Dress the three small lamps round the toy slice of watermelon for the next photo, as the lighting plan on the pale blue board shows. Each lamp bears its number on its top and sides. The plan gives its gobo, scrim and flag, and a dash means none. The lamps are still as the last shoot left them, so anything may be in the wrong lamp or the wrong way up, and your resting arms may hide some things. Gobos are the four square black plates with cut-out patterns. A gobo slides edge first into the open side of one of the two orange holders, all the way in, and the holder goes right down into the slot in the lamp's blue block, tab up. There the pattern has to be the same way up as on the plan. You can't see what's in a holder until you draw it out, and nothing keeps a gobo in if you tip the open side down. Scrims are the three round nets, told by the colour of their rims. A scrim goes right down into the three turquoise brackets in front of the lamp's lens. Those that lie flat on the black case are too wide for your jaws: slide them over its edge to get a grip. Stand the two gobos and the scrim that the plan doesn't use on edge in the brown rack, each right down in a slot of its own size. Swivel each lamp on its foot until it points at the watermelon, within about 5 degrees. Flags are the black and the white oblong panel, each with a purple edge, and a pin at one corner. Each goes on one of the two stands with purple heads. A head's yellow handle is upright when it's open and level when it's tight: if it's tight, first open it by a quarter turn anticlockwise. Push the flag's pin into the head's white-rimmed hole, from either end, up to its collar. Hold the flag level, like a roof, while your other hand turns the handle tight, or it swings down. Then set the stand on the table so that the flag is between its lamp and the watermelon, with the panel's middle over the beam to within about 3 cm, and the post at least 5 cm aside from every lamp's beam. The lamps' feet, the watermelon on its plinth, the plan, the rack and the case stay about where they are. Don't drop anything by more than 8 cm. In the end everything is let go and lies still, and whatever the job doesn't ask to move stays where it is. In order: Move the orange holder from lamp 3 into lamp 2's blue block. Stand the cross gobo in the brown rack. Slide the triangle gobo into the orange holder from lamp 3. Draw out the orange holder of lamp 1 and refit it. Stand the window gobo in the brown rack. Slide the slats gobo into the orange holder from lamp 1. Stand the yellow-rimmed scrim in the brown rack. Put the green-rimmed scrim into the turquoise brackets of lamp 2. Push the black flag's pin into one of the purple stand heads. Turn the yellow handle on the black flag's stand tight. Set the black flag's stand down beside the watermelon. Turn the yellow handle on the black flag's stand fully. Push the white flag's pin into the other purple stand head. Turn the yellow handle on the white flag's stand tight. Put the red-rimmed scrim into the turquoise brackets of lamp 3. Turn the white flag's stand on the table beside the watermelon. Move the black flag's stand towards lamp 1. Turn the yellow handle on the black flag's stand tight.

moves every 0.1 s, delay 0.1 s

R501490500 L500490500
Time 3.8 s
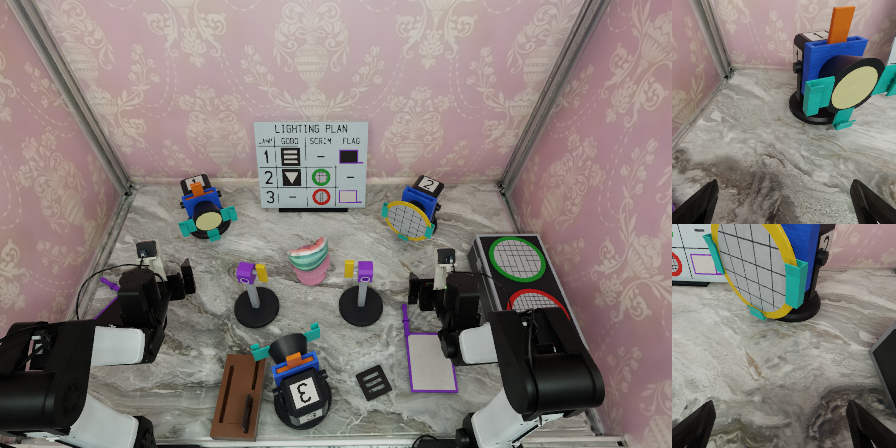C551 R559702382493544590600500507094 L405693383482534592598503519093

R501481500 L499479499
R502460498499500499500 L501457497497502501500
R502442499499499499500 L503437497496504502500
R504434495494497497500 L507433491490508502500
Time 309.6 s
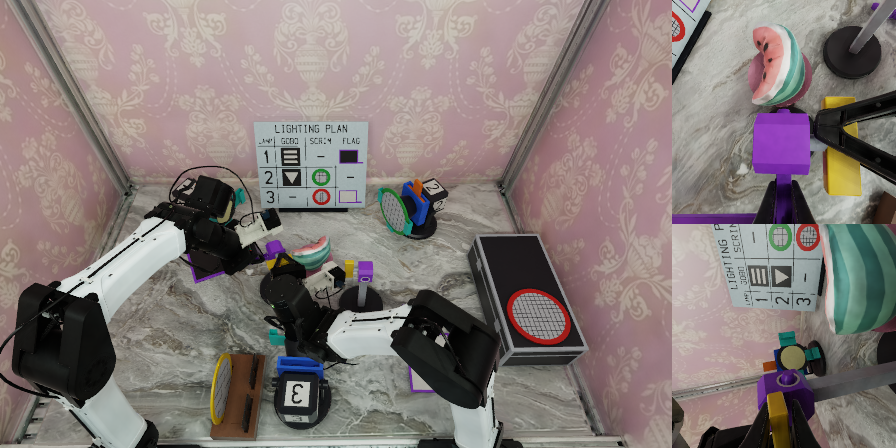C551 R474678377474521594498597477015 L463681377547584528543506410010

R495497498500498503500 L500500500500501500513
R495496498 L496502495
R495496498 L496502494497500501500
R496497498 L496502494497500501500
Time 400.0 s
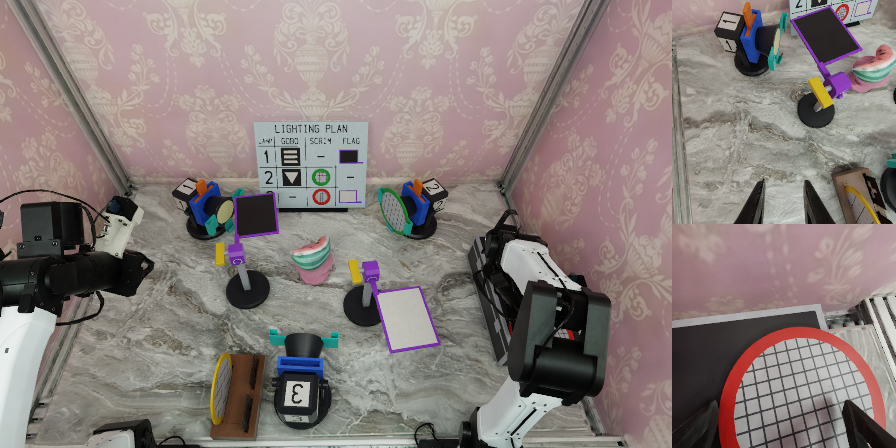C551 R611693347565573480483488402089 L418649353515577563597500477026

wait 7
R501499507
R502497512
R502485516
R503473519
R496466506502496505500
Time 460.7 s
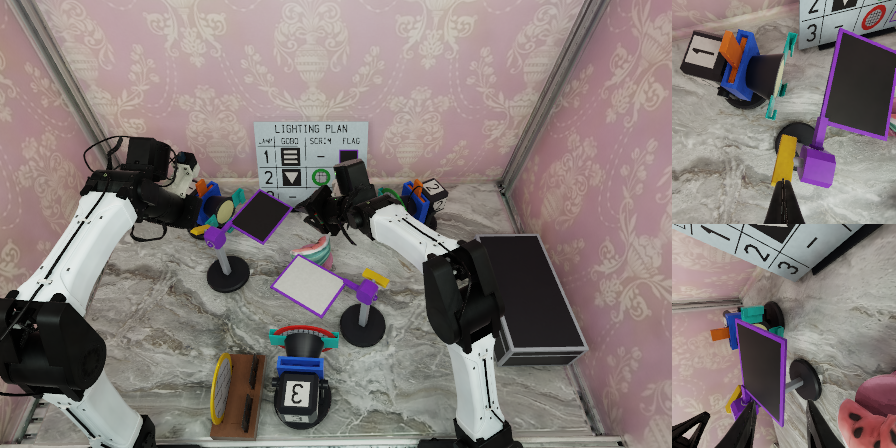C551 R481677408428556541550583474035 L426664393511586551598501479000

R482502504502499504500
R483503502502498503500
R484503502502498503500
R484503502502498502500
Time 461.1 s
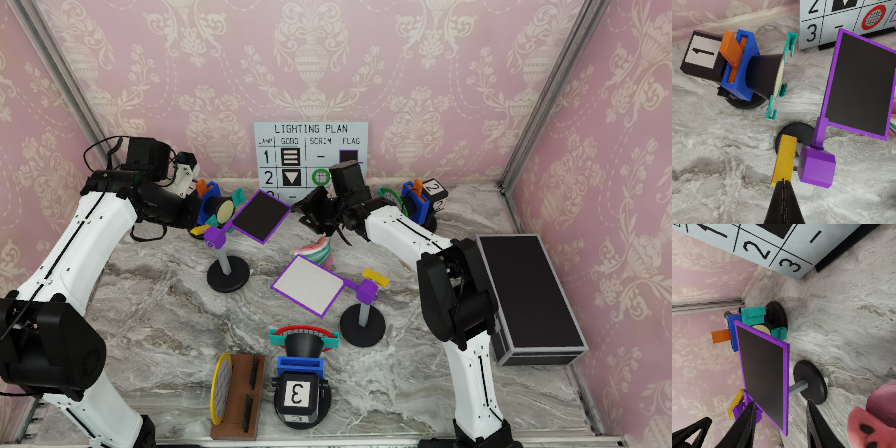C551 R479679409427555540548584473035 L426664393511586551598501479000

R484502502502498502500
R485501501502498502500
R488499501503498502500
R490498500503498502500
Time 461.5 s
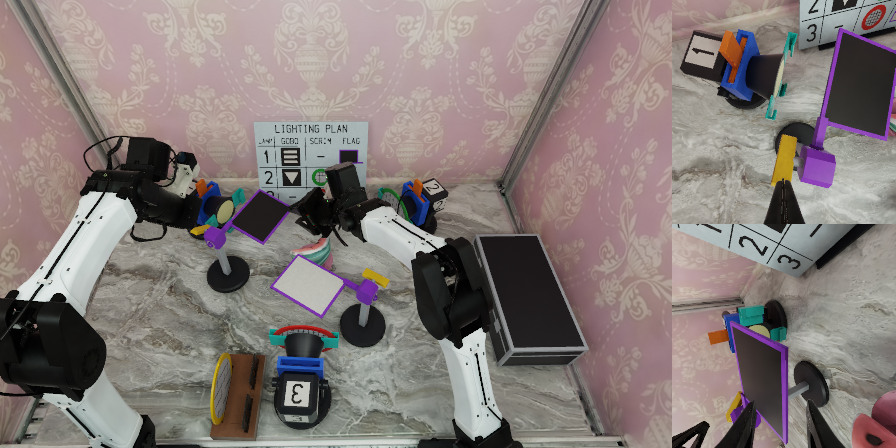C551 R477681409426555540547584472035 L426664393511586551598501479000

R491498500503498502500
R491498500503498501500
R491499500502498501500
R493500499
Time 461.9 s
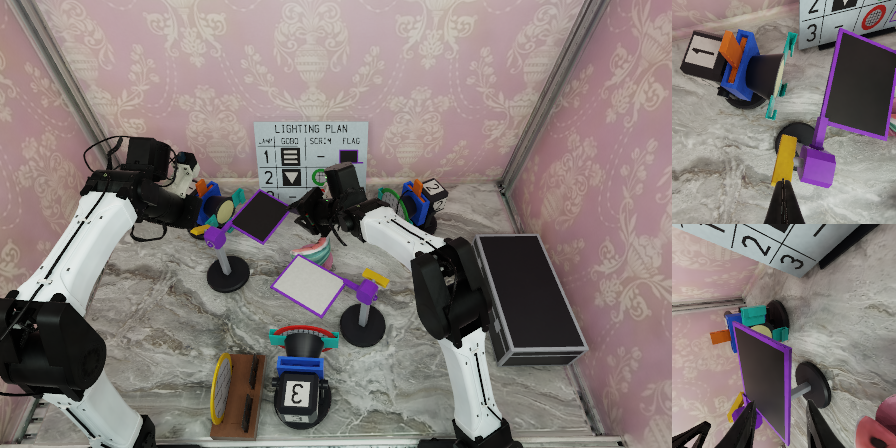C551 R476680410426554540547584473035 L426664393511586551598501479000

R495500500
R498499500
hold
hold
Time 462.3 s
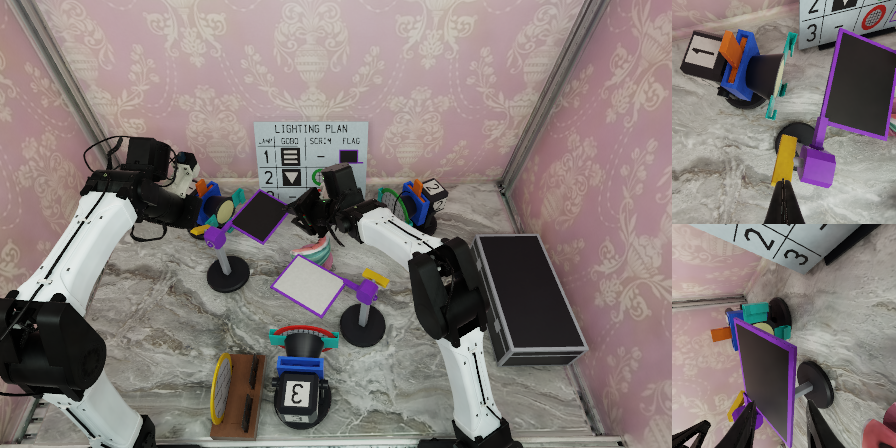C551 R474680409425553540547585474035 L426664393511586551598501479000

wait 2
R495503503 L499504500
R490507507 L497509501499499500500
R485511509 L497511502
R483514509 L497509503
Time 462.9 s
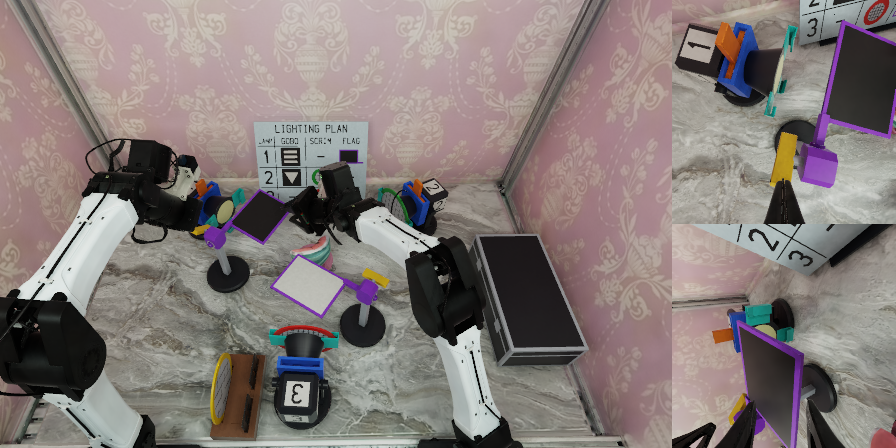C551 R472681411425552540546585476035 L426666392511586549598500479000

R490511506 L498505504
R493505505 L499505504
R496501506 L499504505
R498495506500503500500 L499504504
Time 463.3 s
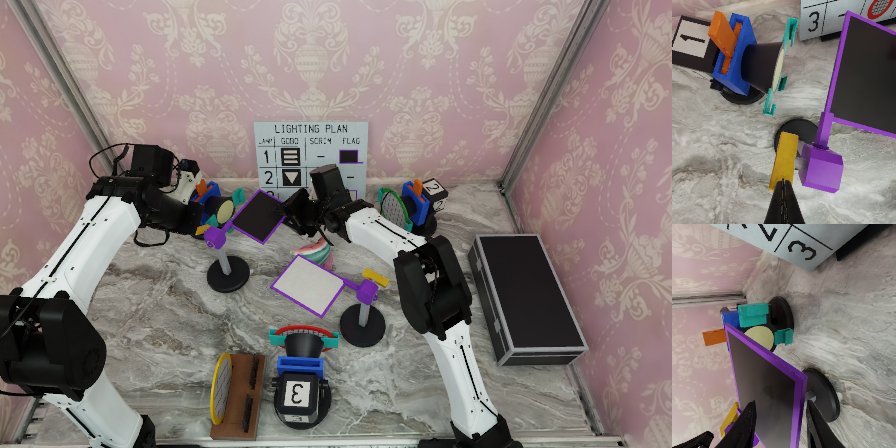C551 R467684413424552538547585477035 L426669392510587549598500479000

R501495502499503499500 L499500504
R502498499498503499500 L499498504
R503495499498503499500 L499497504
R503491500498502499500 L499497503
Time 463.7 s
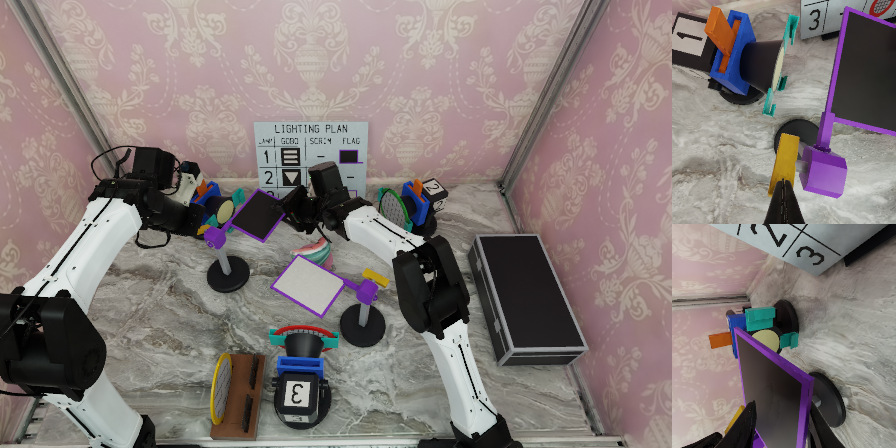C551 R467683414424551540546586477035 L426670392510587549598500479000

R503489500498502499500 L499498503
R503488500 L499498503
R504490499 L499498502
R505491498 L499499501
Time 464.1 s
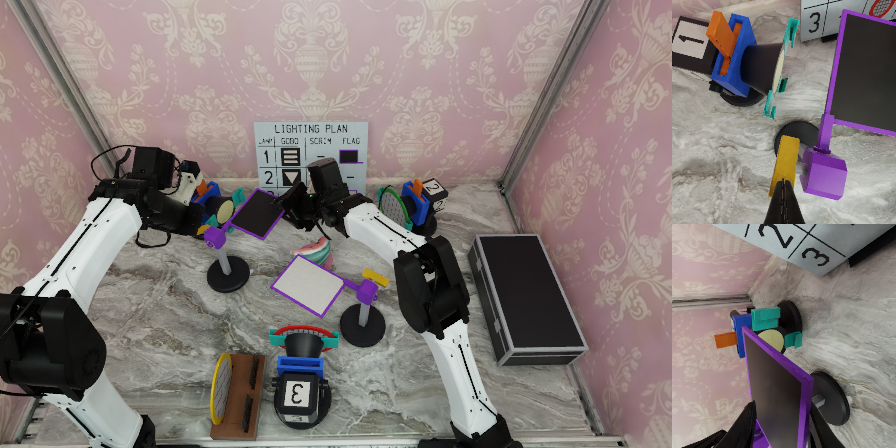C551 R467681414424552539546586477035 L426670393511586549598500479000

R504492499 L499499501
R504492499
R504492499
R504493499
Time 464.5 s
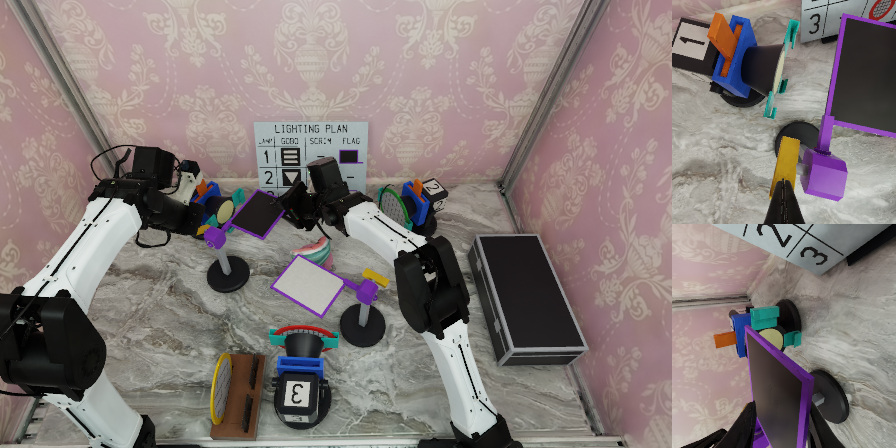C551 R467680414424552539547585476035 L426670393510586550598500479000

R504493499
R504493499
R504492500
R503492500
R503491500
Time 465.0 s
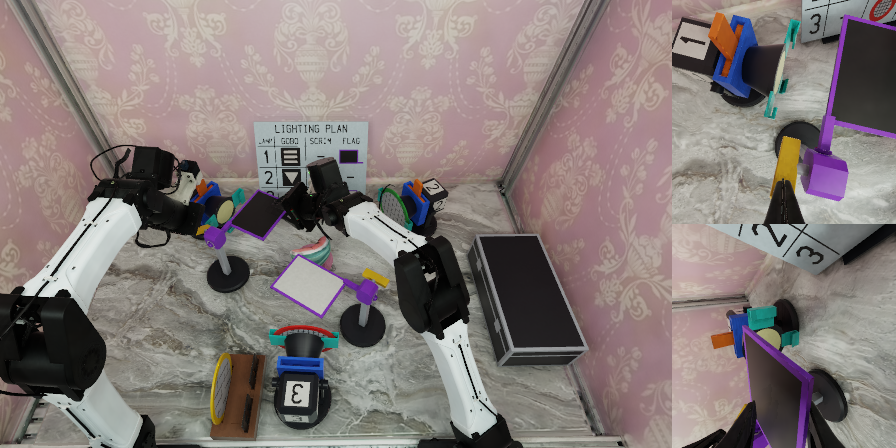C551 R467681414425554539547584475035 L426670393510586550598500479000

R502490501
R502490500
R501490500
R501492500
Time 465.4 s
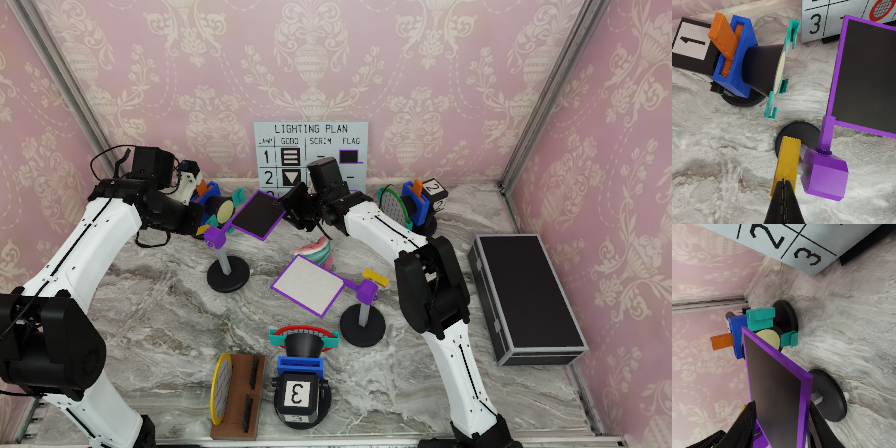C551 R468680414425554539547584474035 L426670393510586550598500479000

R500496500
hold
R500502501
R500503501
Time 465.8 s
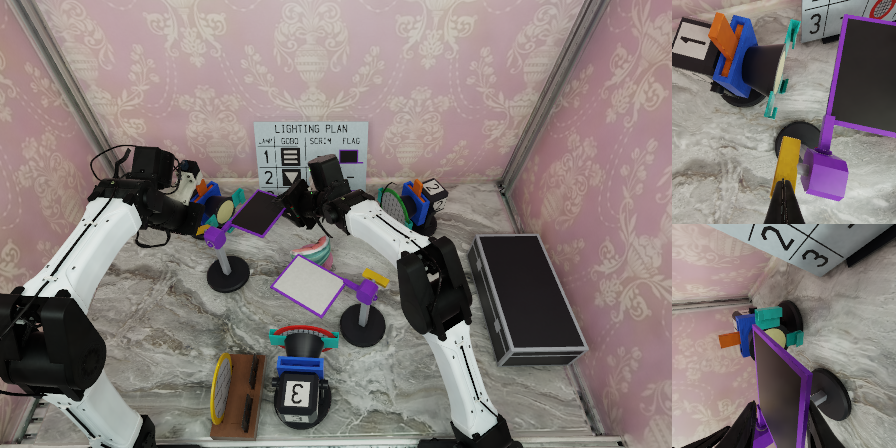C551 R468678414425553540546585475035 L426670393510586550598500479000

R500503500
R500502500
R500502500
R500502500
R500502500
R499502500
R499502500
R499502500 L500501500
R500502500 L500503500
R500502501 L500506500
R500502500 L499508499
R499502500 L499510497
R499502500 L498512494
L498512493
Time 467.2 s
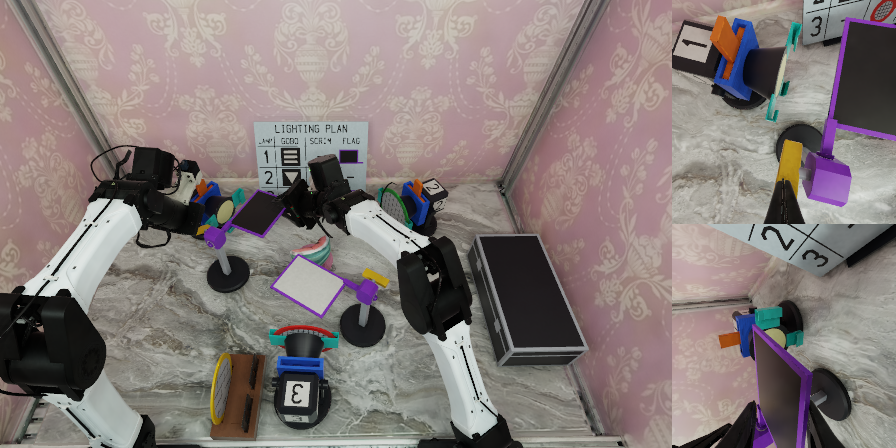C551 R468678414425553540546585475035 L426671394510586551598501479000

L498509492
L499507493
L499508490
L498508489
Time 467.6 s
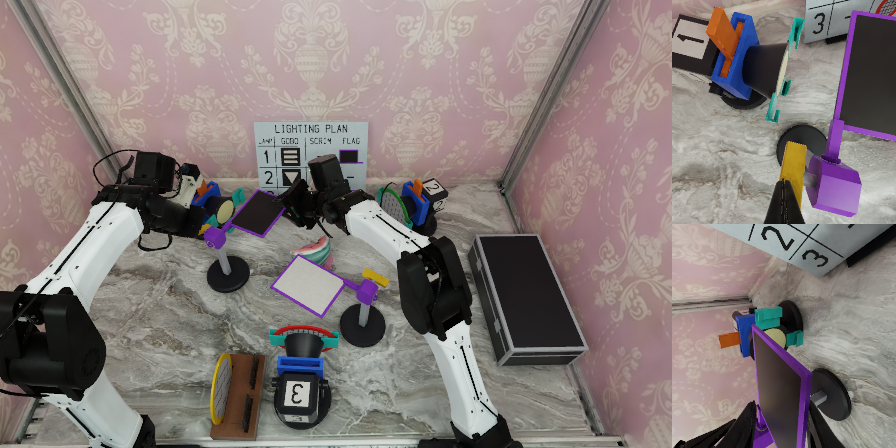C551 R468678414425553540546585475035 L426673394510585551598501479000

L498509487
L498508486497501500500
L499508486496501500500
L499508485495501500500
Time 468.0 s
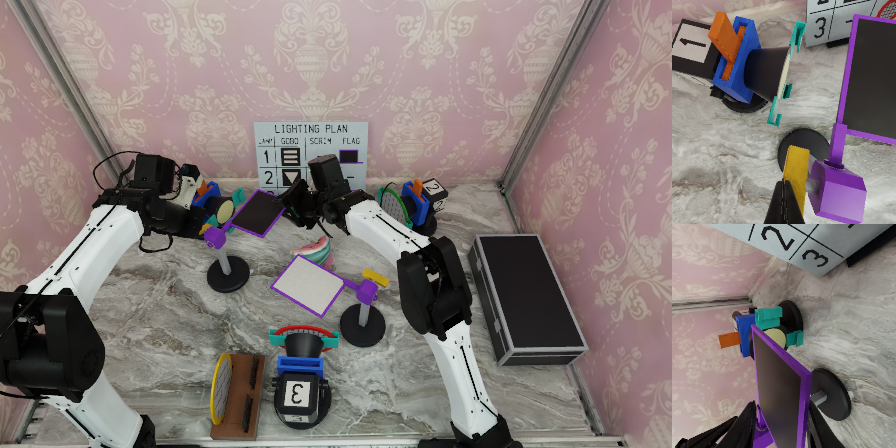C551 R468678414425553540546585475035 L425674395510584553598501479000

L499507485495501500500
L499507485495501500500
L499508485495501500500
L499507485495501500500
L500507486495501500500
L501507488495500500500
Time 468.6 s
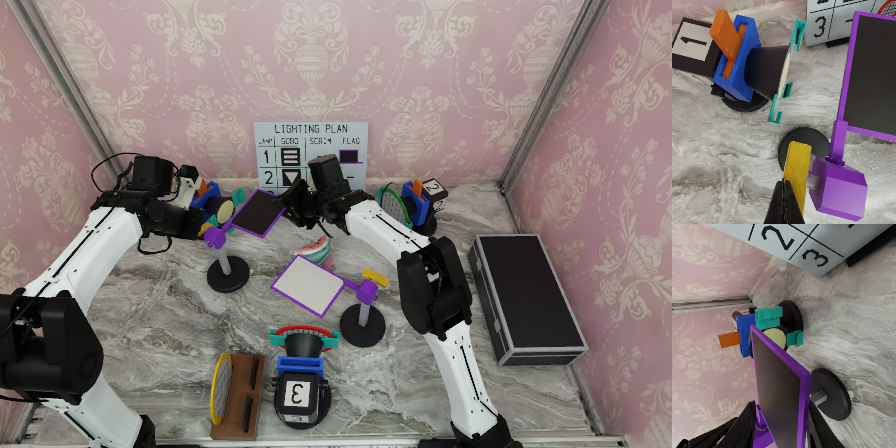C551 R468678414425553540546585475035 L425674394510584553598501479000

L501507490495500500500
L501507493496500500500
L501507494496500500500
L501506495497500500500
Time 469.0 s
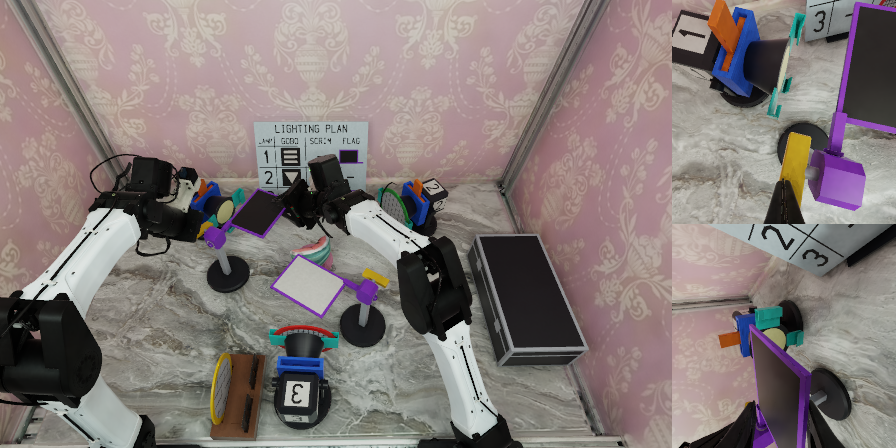C551 R468678413425553540546585475035 L425674393510585552598501479000

L501506496
L501505497
L501504498
L501503499
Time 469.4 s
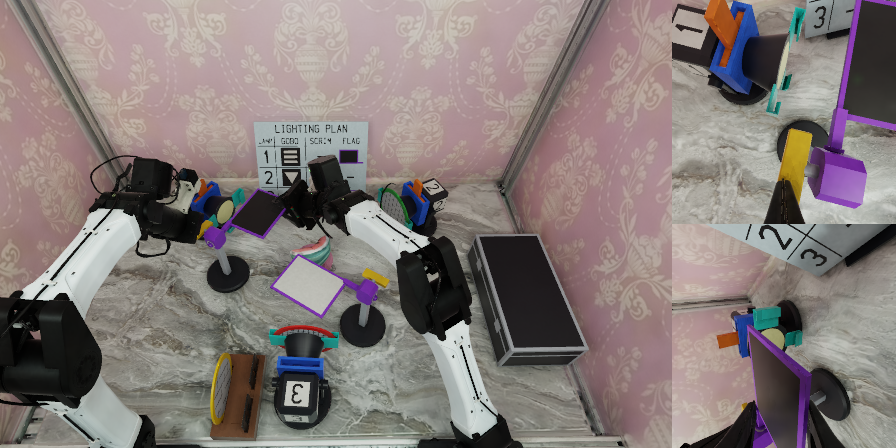C551 R468679414425553540547585475035 L425675392510585551598501479000

L500502499
hold
hold
hold
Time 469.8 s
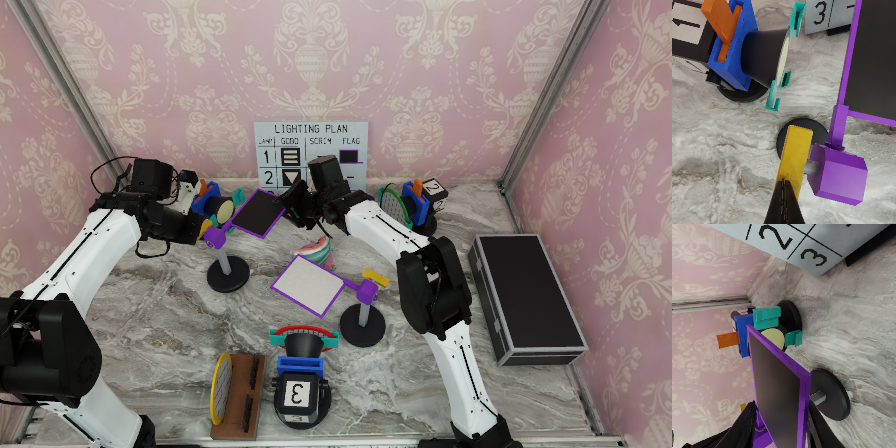C551 R468679413425553540547585475035 L425675391510586550598501479000

hold
L500502501
L500504501
L500504501
L500504501
R504500499 L500496501
R509500498 L500487500
R517494492 L500476501
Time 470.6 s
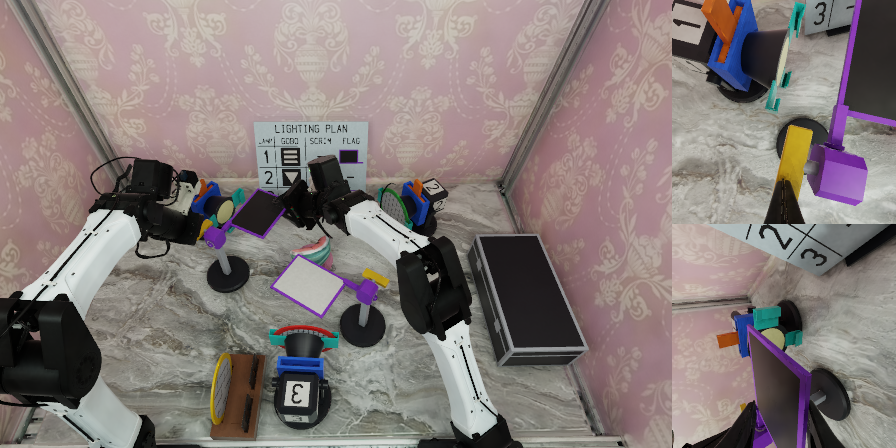C551 R468679413425553540547585475035 L425675391510586550598500479000

R524488485 L500466503
R536475483502501498500 L497451502507500499500
R543457484506501497500 L495439500512501499500
R546453486509500494500 L493440491515501498500
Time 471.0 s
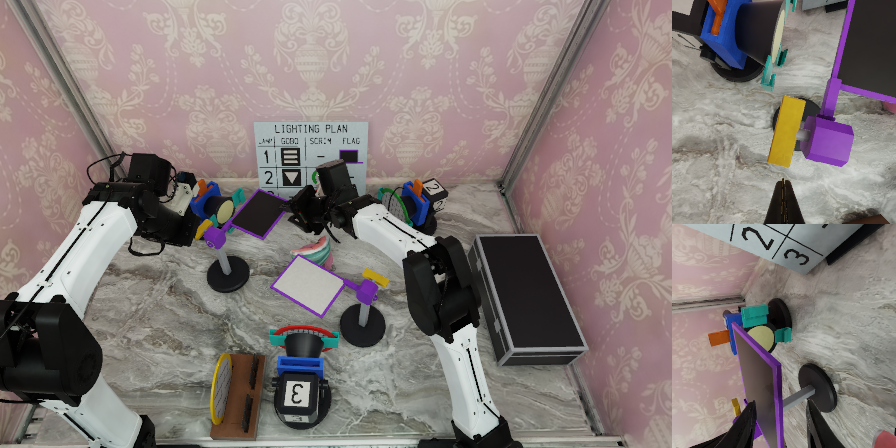C551 R474679411426554540547584474035 L424672385510591540598498479000

R547461485509499491500 L491437486518501498500
R547476484507499488500 L491438484520502498500
R547489481505499486500 L493449481519503498500
R548494479504499485500 L494459480518503498500
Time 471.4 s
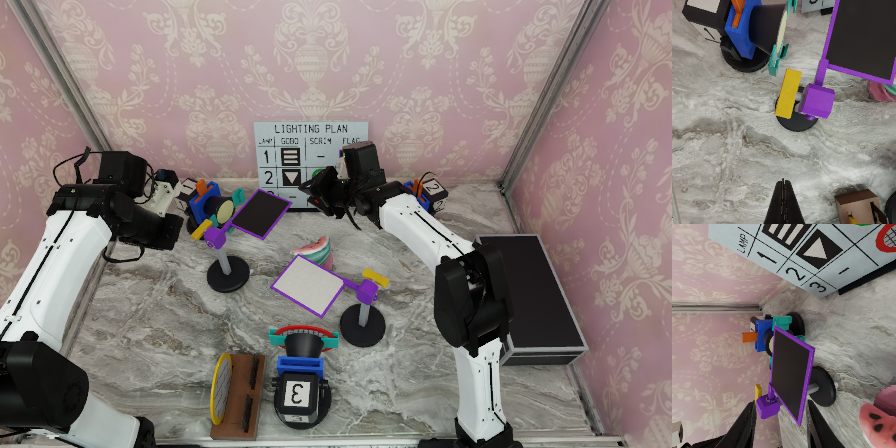C551 R486663411428550547550585485035 L421661375511589544598498481000

R550493478505499484500 L494464480518503498500
R550490477506499484500 L495464481519504498500
R550489475506499483500 L496464482520504499500
R550491474506499483500 L497465481520504499500
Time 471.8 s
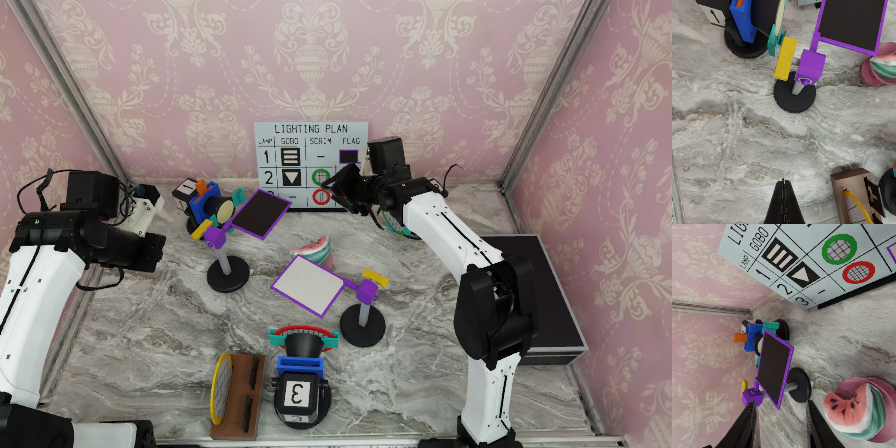C551 R499658408433554551559580493035 L419658361513587548598497480000

R549495471505499482500 L499468486519504500500
R549498470504499482500 L500471491519504500500
R548499468504498481500 L500473496518504500500
R547500466503498481500 L500475504517503500500
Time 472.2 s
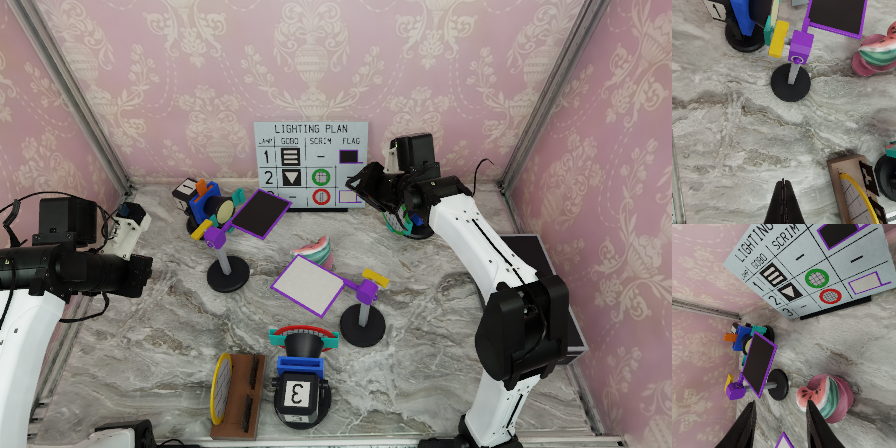C551 R513652404440557557569572501035 L418656351514584552598496479000

R547502464503498481500 L500473512516503501500
R546504463502498481500 L501473518515503501500
R545506461501497481500 L500474520515503501500
R544508459500497480500 L500473520515502501500
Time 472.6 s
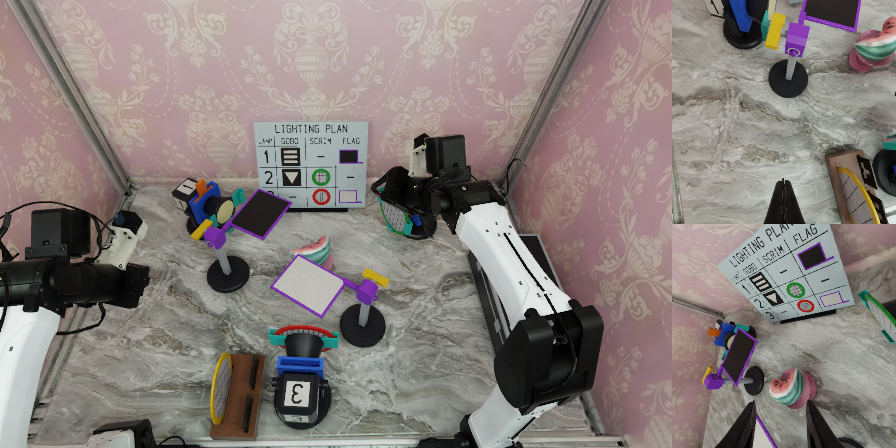C551 R526647397448559562579561508035 L418656348515584553598496478000

R542509457500497480500 L500473520515502501500
R540511455499497480500 L499474520515502502500
R540512454499496480500 L499475519514501502500
R539514453498496480500 L498478516512501501500
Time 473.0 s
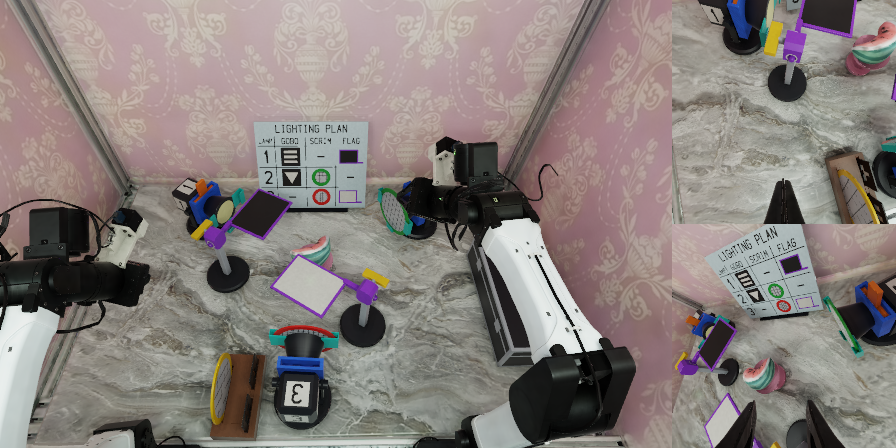C551 R538644388457562565588546514035 L418654349516582556597497477000

R537517452497496480500 L499484512509500501500
R535519450496496480500 L499490508506500501500
R533520449495496480500 L500496504503500501500
R531521449494495480500 L499499502
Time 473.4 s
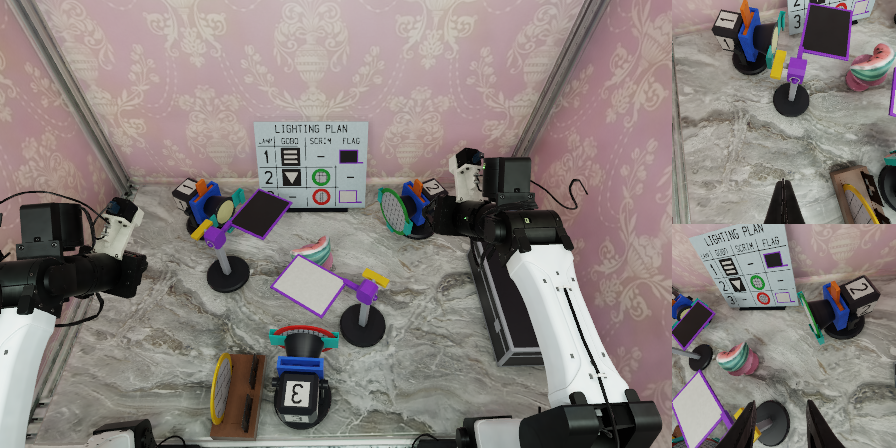C551 R549642378466565568594530519035 L418649352516577562597500476000

R527522451493495481500
R523524455492496484500
R519525459492496486500
R514525467491497490500
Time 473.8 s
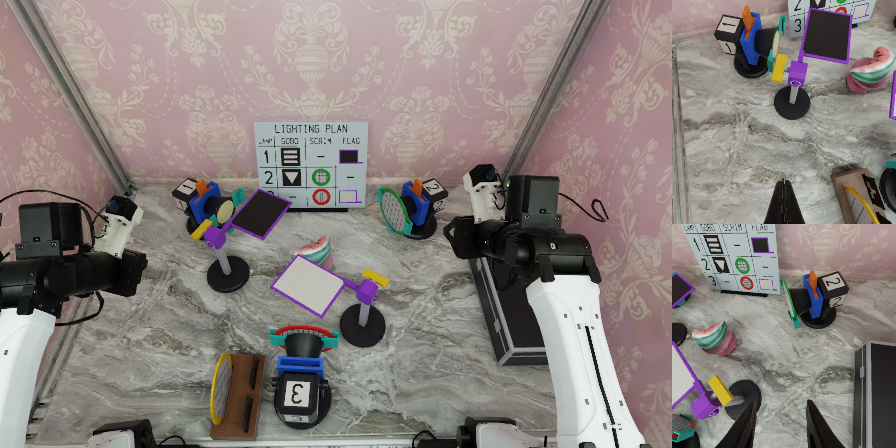C551 R557642367474568568596513523035 L418649353515576563597500476000

R511524471491498491500
R509523474491499493500
R509523474491499493500
R509521475492500494500
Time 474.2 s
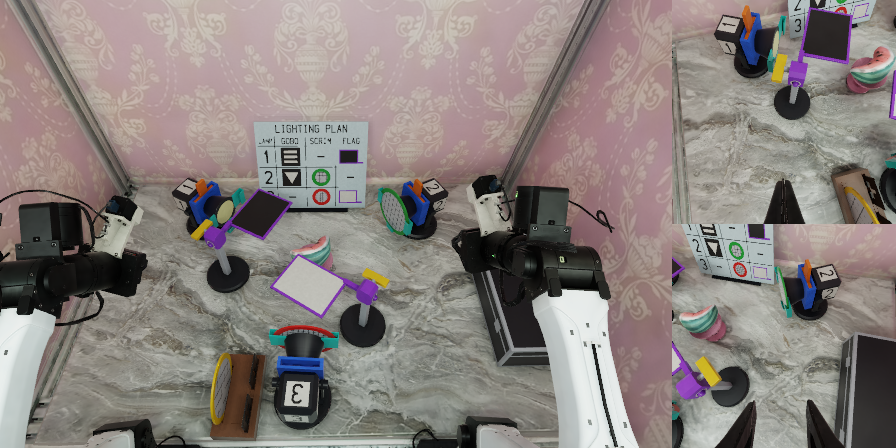C551 R560644362478570568597506525035 L418649353515576563597500476000

R508521476492500495500
R507521476492500496500
R507521477492500496500
R506521478492500496500
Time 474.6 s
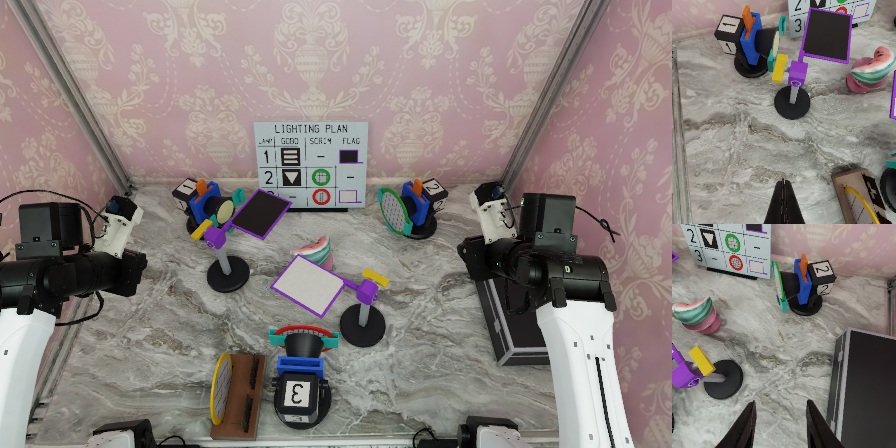C551 R562644359481571568596501526035 L418649353515576563597500476000

R504520481491500497500
R503520484491501498500
R503520485491501499500
R503519486492501499500
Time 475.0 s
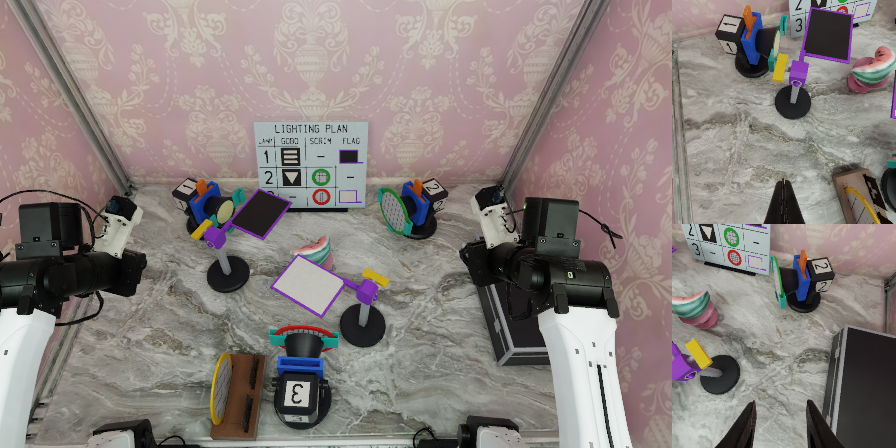C551 R562644358482572567596499527035 L418649353515576563597501476000

R502519486492501500500
R502516488493501500500
R501510492495501500500
R501505496
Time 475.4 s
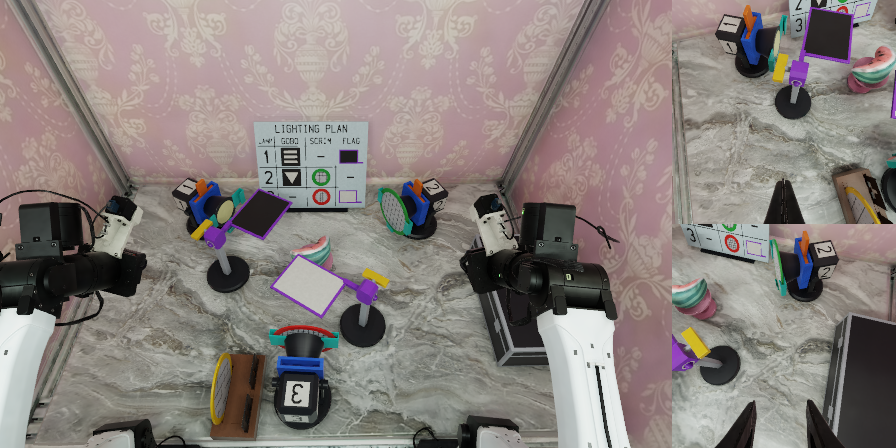C551 R563648355482575563596500527035 L418649353515576563597501476000

R500502498
hold
hold
hold
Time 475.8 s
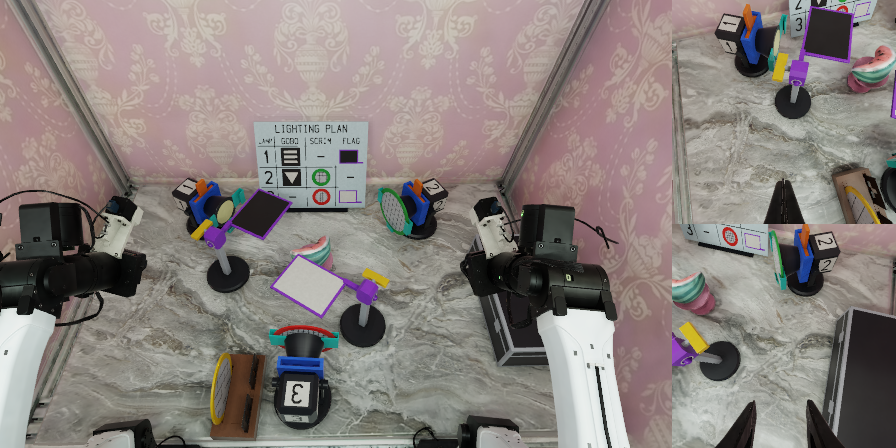C551 R563649354483577562596500526035 L418649353515576563597501476000

hold
L501500500500500499540
L501500500500500499540
L501500500500500499540
L501500500500500499521
L501500500500500499514
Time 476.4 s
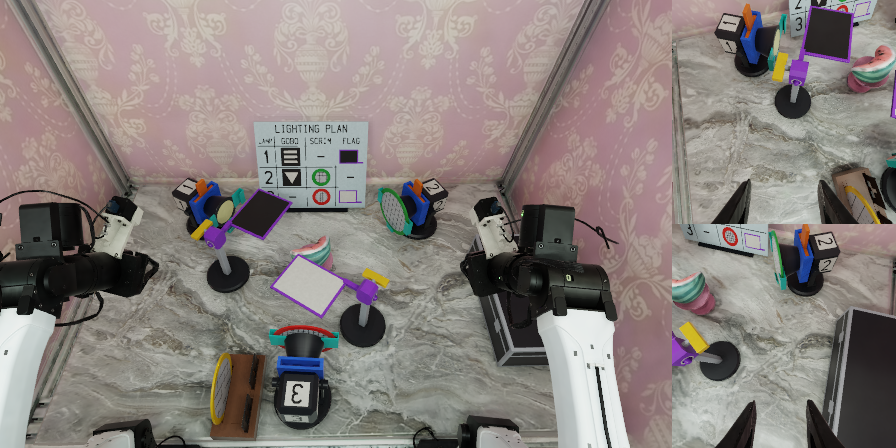C551 R563649354483577562596500526035 L418649353515576563597501476051

hold
hold
hold
hold
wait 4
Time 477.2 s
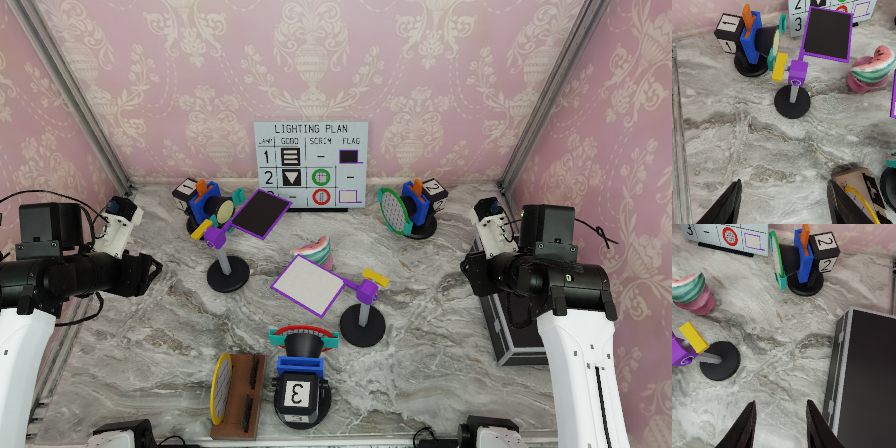C551 R563649354483577562596500526035 L418649353515576563597500476060

hold
hold
hold
hold
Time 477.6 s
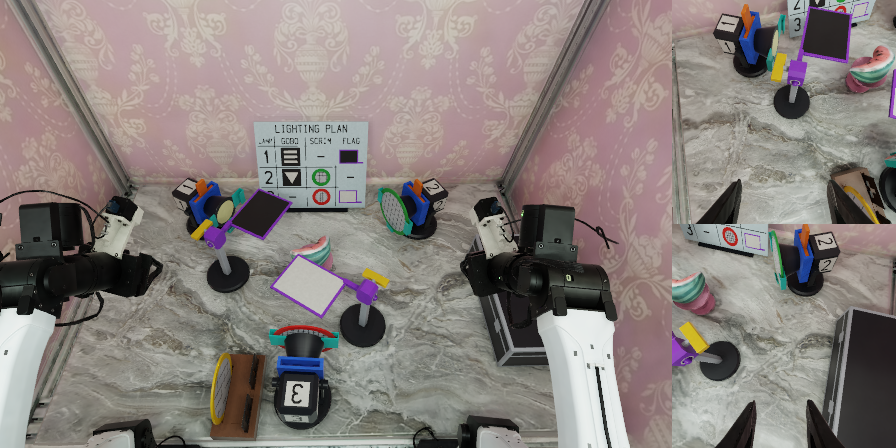C551 R563649354483577562596500526035 L418649353516576563597500476060

hold
hold
hold
hold
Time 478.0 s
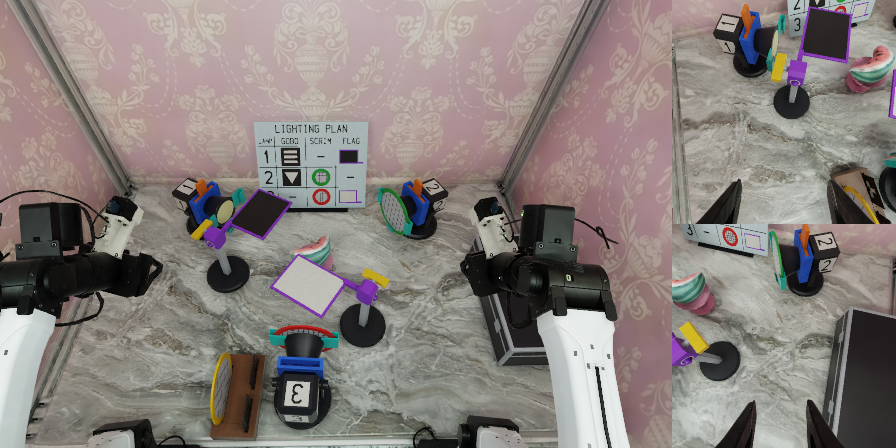C551 R563649354483577562596500526035 L418649353516576563597500476060

done
